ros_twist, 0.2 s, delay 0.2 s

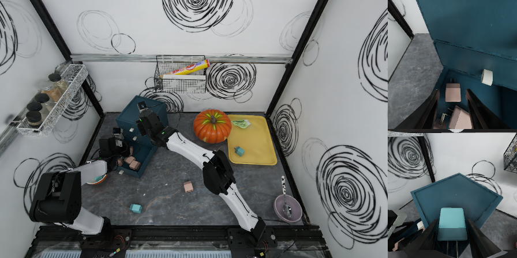R 474 180 243, 79 47 -39, 52 -86 1, 53. L 422 310 102, 81 1 -58, 1 -100 0, 49. Camera -122 -52 887, 64 -1 -77, -1 -100 1

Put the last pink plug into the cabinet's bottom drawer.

right_twist: {linear: {x: -0.082, y: -0.085, z: 0.011}, angular: {x: 0.00, y: 0.03, z: -0.03}}
right_gripper: {position: 0.060}
left_twist: {linear: {x: -0.070, y: -0.070, z: 0.054}, angular: {x: -0.03, y: -0.13, z: 0.08}}
left_gripper: {position: 0.049}
